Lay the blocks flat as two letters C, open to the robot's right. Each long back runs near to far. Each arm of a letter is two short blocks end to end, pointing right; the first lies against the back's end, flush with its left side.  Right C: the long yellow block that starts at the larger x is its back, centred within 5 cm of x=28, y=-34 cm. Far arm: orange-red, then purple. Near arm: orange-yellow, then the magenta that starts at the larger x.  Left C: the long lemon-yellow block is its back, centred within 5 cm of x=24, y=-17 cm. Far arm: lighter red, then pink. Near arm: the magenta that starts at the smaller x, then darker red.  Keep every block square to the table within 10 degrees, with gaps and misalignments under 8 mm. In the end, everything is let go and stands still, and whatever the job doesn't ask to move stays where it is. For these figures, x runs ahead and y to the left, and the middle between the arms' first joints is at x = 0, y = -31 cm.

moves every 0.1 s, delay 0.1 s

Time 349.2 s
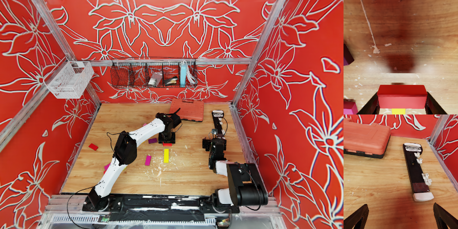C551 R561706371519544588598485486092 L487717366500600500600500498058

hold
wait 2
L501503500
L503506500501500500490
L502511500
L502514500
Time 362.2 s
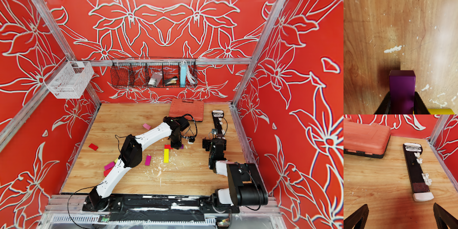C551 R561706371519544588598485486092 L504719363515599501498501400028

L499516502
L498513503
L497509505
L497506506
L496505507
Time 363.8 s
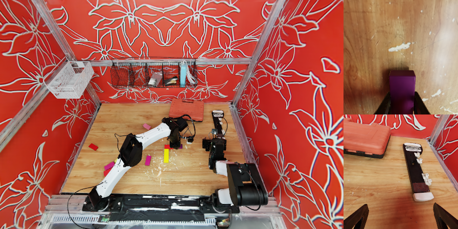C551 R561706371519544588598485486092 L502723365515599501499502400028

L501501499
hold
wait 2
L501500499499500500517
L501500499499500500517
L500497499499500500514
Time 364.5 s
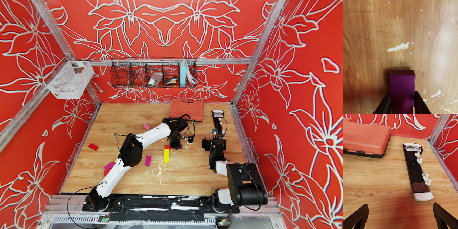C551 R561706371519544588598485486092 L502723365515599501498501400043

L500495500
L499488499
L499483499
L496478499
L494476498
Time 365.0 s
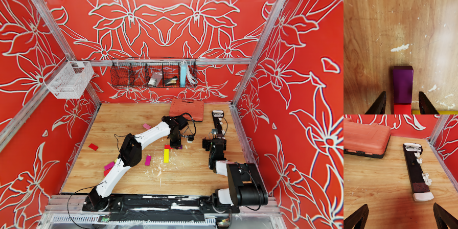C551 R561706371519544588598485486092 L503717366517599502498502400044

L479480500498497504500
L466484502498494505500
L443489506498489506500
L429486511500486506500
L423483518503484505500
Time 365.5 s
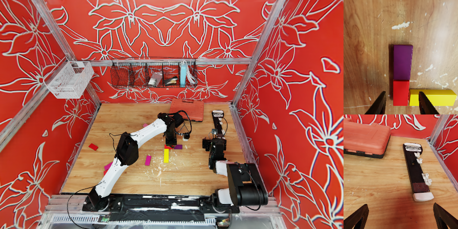C551 R561706371519544588598485486092 L485714366509600496509496400044

L425485524505483504500
L424494523505483505500
L423501519504483506500
L426504517503484506505
L429503518503486506505
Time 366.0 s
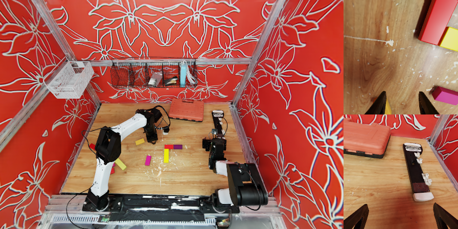C551 R561706371519544588598485486092 L457714372504600497531496405046

L445501516504490505505
L459501511504493504500
L478499505503497503500
L490497502503500502500
L496495501503501502500
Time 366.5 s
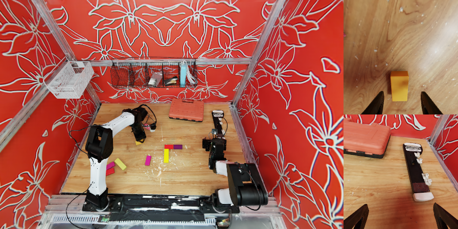C551 R561706371519544588598485486092 L442717377501600498542498409050

L498495500503501502500
L498495499502501502500
L497495498502501502500
L497495498502501502500
L498494499
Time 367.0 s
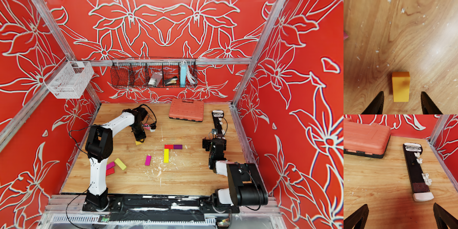C551 R561706371519544588598485486092 L441717377501600499541499409050

L499495500
L499498500
hold
hold
hold
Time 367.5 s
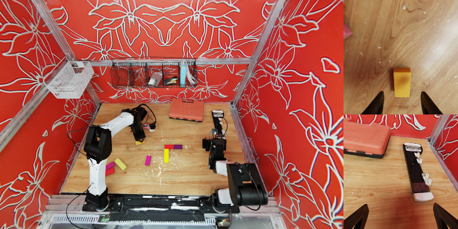C551 R561706371519544588598485486092 L440715377500600501541501409050

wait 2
L502504502
L503508504501500500500
L503515504
L503523503
L502527500
L501528500
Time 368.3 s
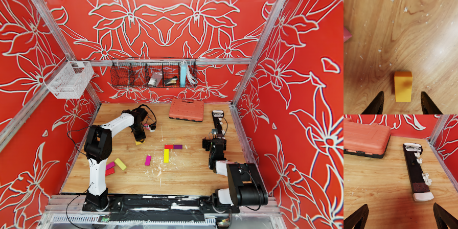C551 R561706371519544588598485486092 L441718377500600503541502409050

L500524499
L500521499497500501500
L500517499497500501500
L500516499497500501500
L500516499497500501500
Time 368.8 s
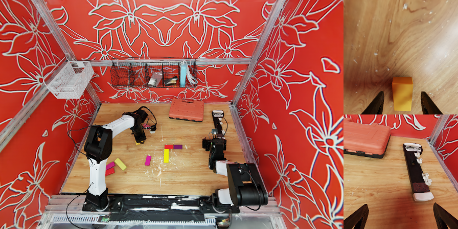C551 R561706371519544588598485486092 L441721377501600504541503409050

L499516498496500501500
L499516497496500501500
L499516497496500502500
L499514498496500501500
L500508499
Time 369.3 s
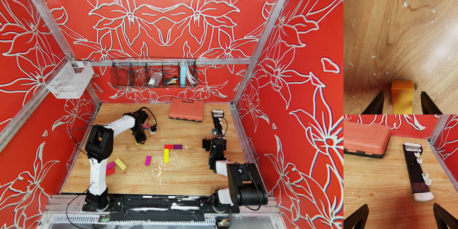C551 R561706371519544588598485486092 L441725377499600501540501409050

hold
L501497501
L501496502
L501497502
L502496502
L502497502
L501498501
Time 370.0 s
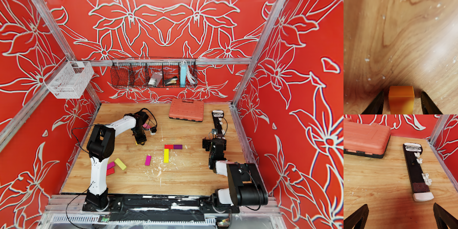C551 R561706371519544588598485486092 L441725377499600501540501409050

L501498500
hold
hold
L500498500500500500465
L500498500500500500465
L500497500501500500479
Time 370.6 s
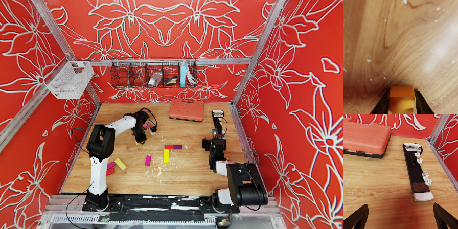C551 R561706371519544588598485486092 L441725378500600501540501409028

L499498498500500500487
L499494498500500500487
L499489498500500500487
L500475497
L502462497
L513454490502503500490
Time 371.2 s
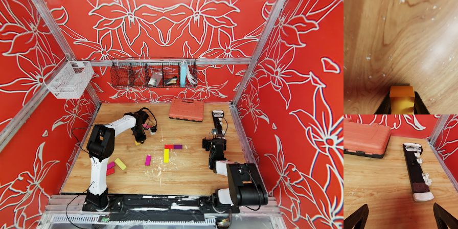C551 R561706371519544588598485486092 L441722377499600499540500408028

L523451480502505500490
L540463463501509500490
L550476452500511500490
L556487445500512501490
L556495442499511501490
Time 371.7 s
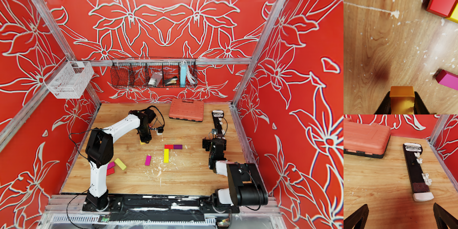C551 R561706371519544588598485486092 L459709365501600502524502403028

L556497443499510501490
L555497446500509500490
L554498448500509500490
L554499451501509500490
L547504462501506500490
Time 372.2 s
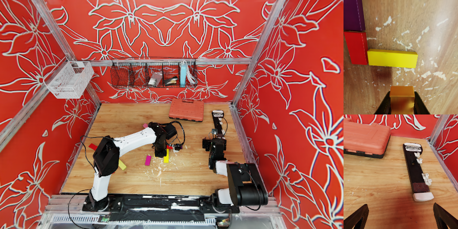C551 R561706371519544588598485486092 L483708341501600501502501400028

L537514470500504501490
L519522483
L507524495499498502490
L502521502500496501490
L501521503500497500490
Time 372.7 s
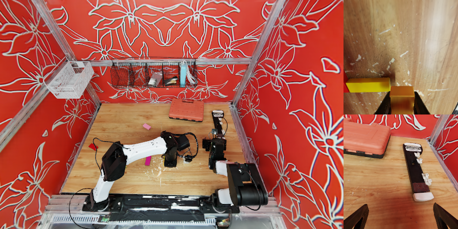C551 R561706371519544588598485486092 L493712332501600501495501400028

L499521502500497501490
L498520502499497502490
L498516502500497502490
L498514501500497502490
L497512501500497502490
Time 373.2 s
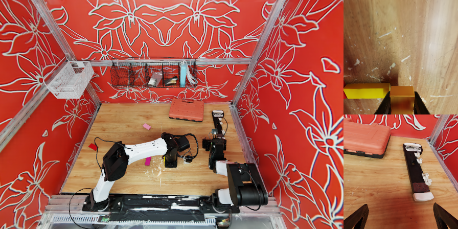C551 R561706371519544588598485486092 L493715332502600501495501400028

L497512501499497502490
L496511501499497502490
L496511500499497502490
L496510500499498502490
L497507501
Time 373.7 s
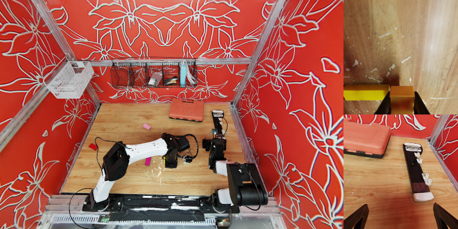C551 R561706371519544588598485486092 L493717332500600501497501400028

L499503502
L500500502
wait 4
L500503502
L501506503501499499490
L501511503
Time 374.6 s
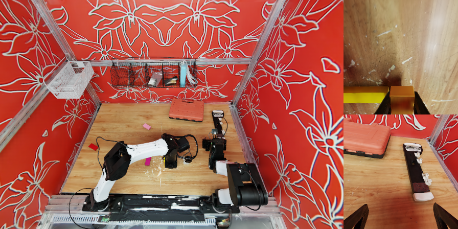C551 R561706371519544588598485486092 L493718332500600501498501400028

L501514502
L500514502
L500513502
L499510503
L499507503500500500490
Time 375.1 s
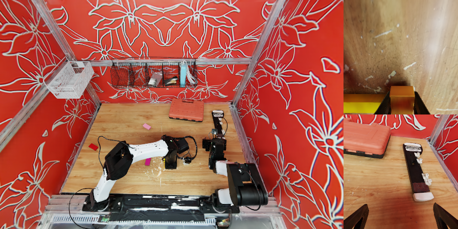C551 R561706371519544588598485486092 L492723333500600501499501400028

L499505504
L499504503
L499502503
L500501502
hold
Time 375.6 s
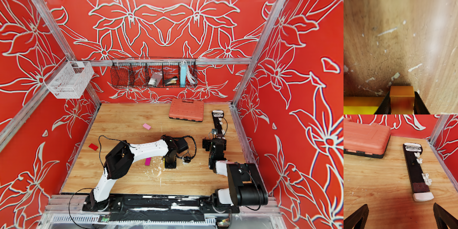C551 R561706371519544588598485486092 L492724334500600501500501400028

hold
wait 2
L500500500500502500517
L500500500500502500517
L500495500500501500514
L500491500
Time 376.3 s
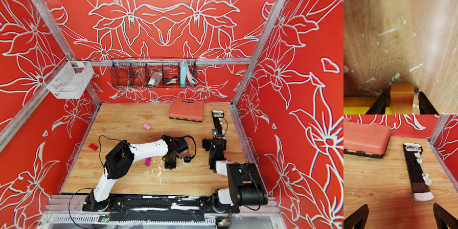C551 R561706371519544588598485486092 L492724334500600501499501400044

L500480500
L501470500
L501463501
L498461500501498499500
L488467501501489500500
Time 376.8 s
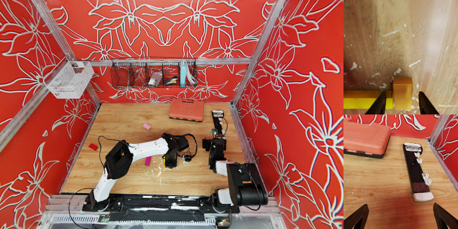C551 R561706371519544588598485486092 L492719335499600500499500400044

L480472502501480499500
L469475506501465498500
L459480507501453498500
L455484509502444498500
L456487510503440497500
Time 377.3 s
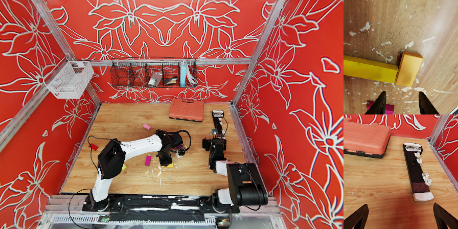C551 R561706371519544588598485486092 L479715336496600498536499407044

L459489511504438496500
L459490511504437496500
L462492512505438496500
L464494511505440496500
L473494509505452496506
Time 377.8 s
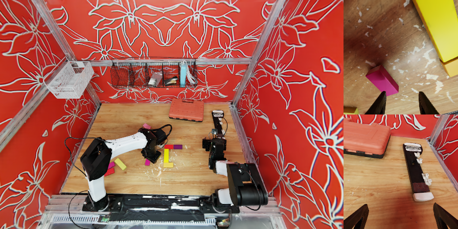C551 R561706371519544588598485486092 L461717339496600497590502456044

L481494507504462497506
L492493506504476497500
L498492504504485497500
L501491502504492497500
L501490501504495498500
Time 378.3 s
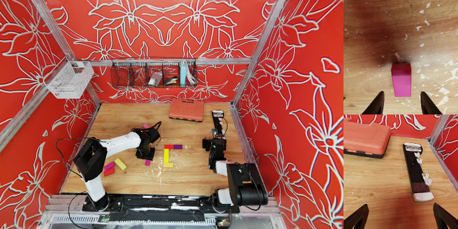C551 R561706371519544588598485486092 L456718341498600498599502484049

L500490501503496498500
L500489500503497498500
L499490500503498499500
L499494500
hold
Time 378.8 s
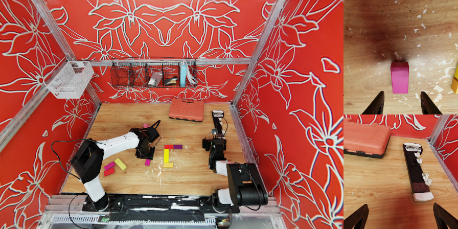C551 R561706371519544588598485486092 L457715342501600501599499488049

L498502499
L498502499
L498502499
L499502499
L499502499
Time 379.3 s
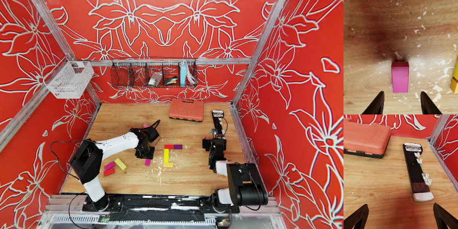C551 R561706371519544588598485486092 L457715342500600501599500488049

L499502499
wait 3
L501505501500500499500
L502510502
L502517503
L504522504
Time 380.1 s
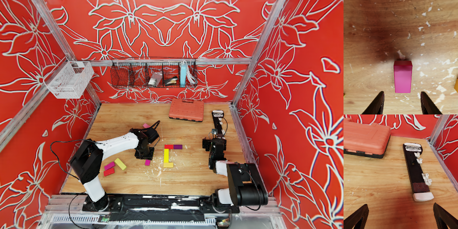C551 R561706371519544588598485486092 L456717341499600500599501488049

L504524503
L504523503
L504516503501500498500
L504511503
L505507503
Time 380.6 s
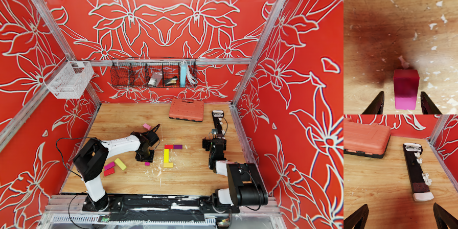C551 R561706371519544588598485486092 L455724340498600500599502488049

L504505503
L504504503
L503503502
L503503501
L503504501
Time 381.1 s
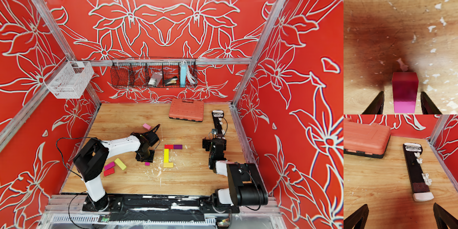C551 R561706371519544588598485486092 L455724341499600501599501488049

L503503501
L502503501
L502501500
hold
hold
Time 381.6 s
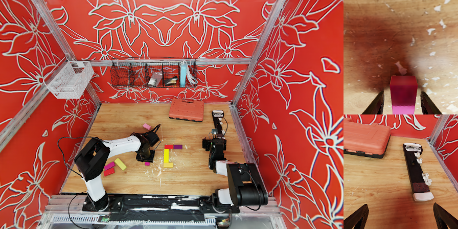C551 R561706371519544588598485486092 L456725341500600501599501488049

hold
hold
L500499500499500501465
L500499500499500501465
L500498500500500500480
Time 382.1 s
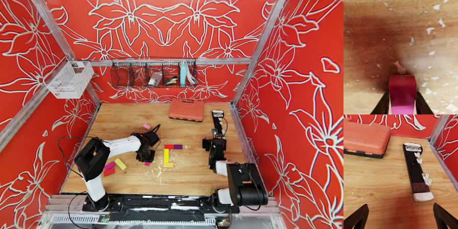C551 R561706371519544588598485486092 L456725341500600500599500488028

L501497501500500500487
L501492501500500500487
L501487501500500500487
L502474501500501500490
L502463500501502500490
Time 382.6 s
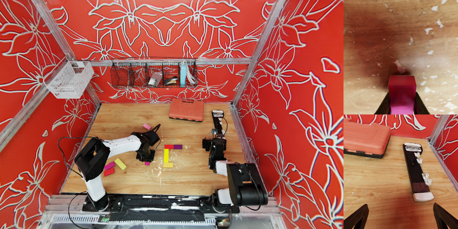C551 R561706371519544588598485486092 L456723341499600499599501488028

L512457497501511500490
L520453494501519499490
L535462490501533499490
L544474487501544500490
L551487484500552502490
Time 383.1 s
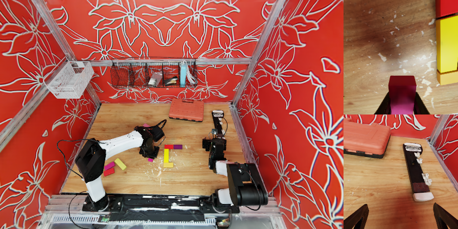C551 R561706371519544588598485486092 L468709341502600502593499464028

L553499483499556504490
L553501485500557504490
L553498487500558502490
L553497488501558501490
L552499489501558501490
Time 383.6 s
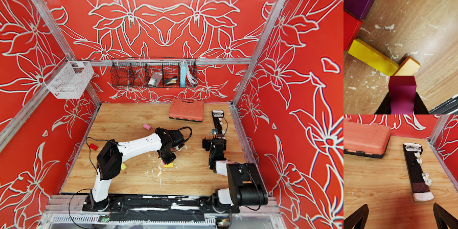C551 R561706371519544588598485486092 L492709335502600501549500413028

L541505489501550502490
L531509491500542503490
L514512494500528504490
L506513498500518503490
L499513500500510502490
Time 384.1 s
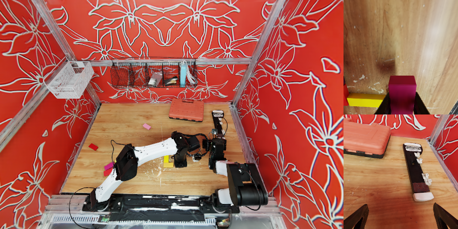C551 R561706371519544588598485486092 L506714331501600500503500400028

L499513501501506500490
L499513501501504500490
L499511501
L502504503
L503502502
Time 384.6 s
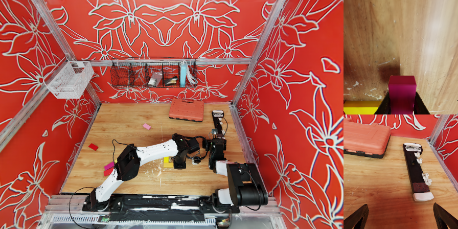C551 R561706371519544588598485486092 L505717331499600500499500400028

L501502502
L500502501
L500501501
hold
hold
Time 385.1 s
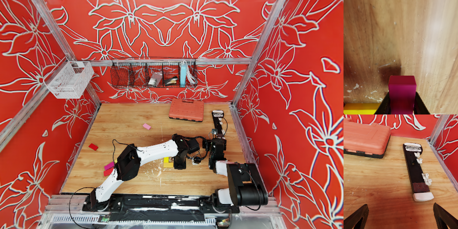C551 R561706371519544588598485486092 L505718331500600500498500400028

hold
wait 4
L501501502
L501504504
L501509503
L501513503
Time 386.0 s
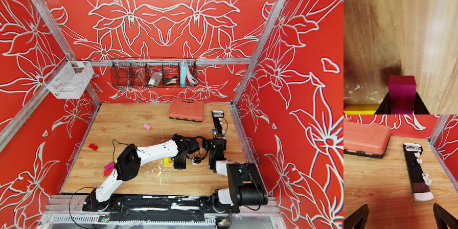C551 R561706371519544588598485486092 L505718331501600501497501400028

L499515503
L499515504
L498514506
L497512507
L496511509
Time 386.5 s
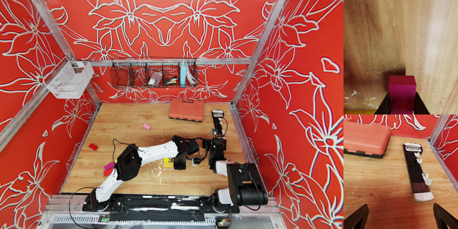C551 R561706371519544588598485486092 L505722331501600501497501400028

L495509510
L495508508
L495507507
L496507504
L498506504
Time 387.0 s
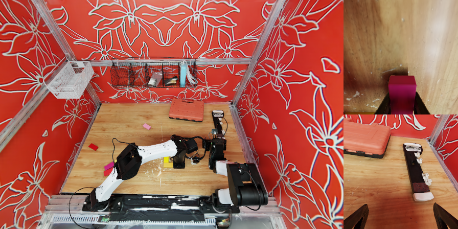C551 R561706371519544588598485486092 L504722333501600501497501400028

L498506503
L498505503
L498505503
L498505502
L499505501
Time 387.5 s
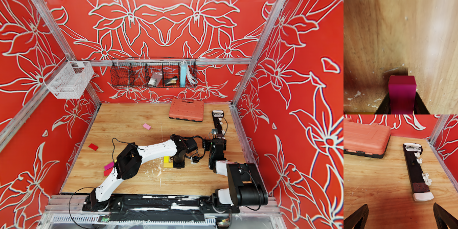C551 R561706371519544588598485486092 L504723334501600501498501400028

L500503500
hold
hold
hold
L501498500500499500517
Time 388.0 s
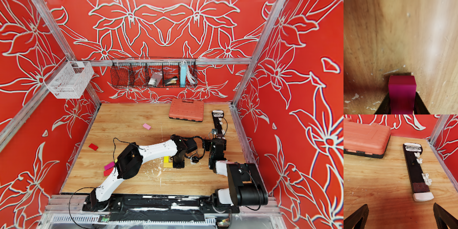C551 R561706371519544588598485486092 L503724334500600501498501400028

L501498500500499500517
L500495500500499500513
L500492500
L501484500
L501477500
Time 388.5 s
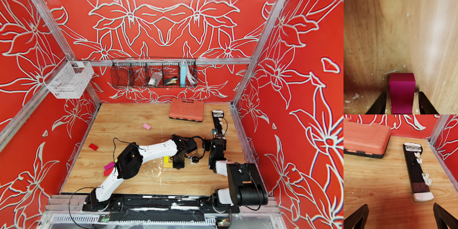C551 R561706371519544588598485486092 L504723334500600501498501400043

L499470500
L496467499500498500500
L483468498499489501500
L473468498499481500500
L456471499500467499500
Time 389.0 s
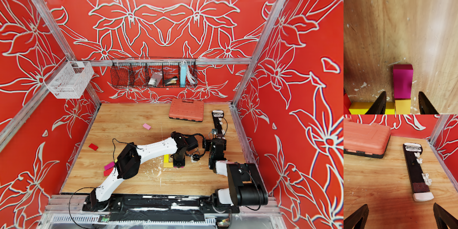C551 R561706371519544588598485486092 L502718334498600500503500400043

L445472500501457498500
L441476502502449496500
L444481504504445495500
L445486504504443495500
L446488504504443495500
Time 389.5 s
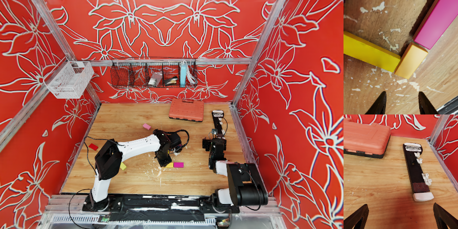C551 R561706371519544588598485486092 L476713334495600497557501418043

L445489504504442495505
L445489504505442495505
L444489503505442496505
L444490502504443496500
L442492502504443497500
